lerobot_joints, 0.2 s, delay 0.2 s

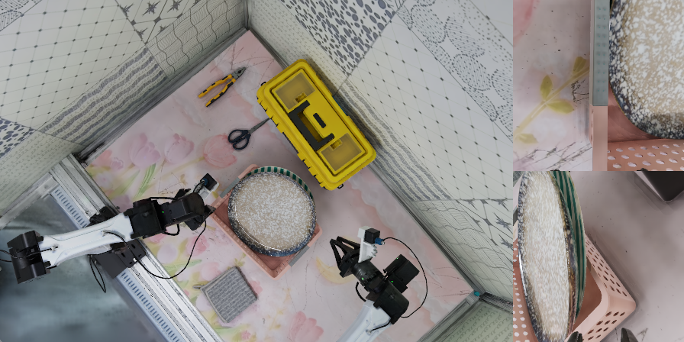R joints 3 146 139 -76 -57 -36, 499 -124 131, -1 84 -55, 69 -39 -61, 24. L joints -22 71 47 -37 -1 -30, 281 195 119, 44 -18 -88, 10 -96 25, 40. Camera 402 111 1210, 5 6 -100, 76 -65 0
{"right_j1.pos": 3.3, "right_j2.pos": 145.8, "right_j3.pos": 138.5, "right_j4.pos": -76.2, "right_j5.pos": -56.6, "right_j6.pos": -36.5, "right_grip.pos": 27, "left_j1.pos": -22.3, "left_j2.pos": 70.5, "left_j3.pos": 46.7, "left_j4.pos": -36.7, "left_j5.pos": -0.9, "left_j6.pos": -29.7, "left_grip.pos": 45}

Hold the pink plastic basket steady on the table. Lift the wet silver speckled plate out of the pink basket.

{"right_j1.pos": 3.6, "right_j2.pos": 147.1, "right_j3.pos": 140.0, "right_j4.pos": -83.7, "right_j5.pos": -59.7, "right_j6.pos": -39.2, "right_grip.pos": 27, "left_j1.pos": -22.3, "left_j2.pos": 70.4, "left_j3.pos": 47.1, "left_j4.pos": -37.3, "left_j5.pos": -0.5, "left_j6.pos": -30.1, "left_grip.pos": 45}
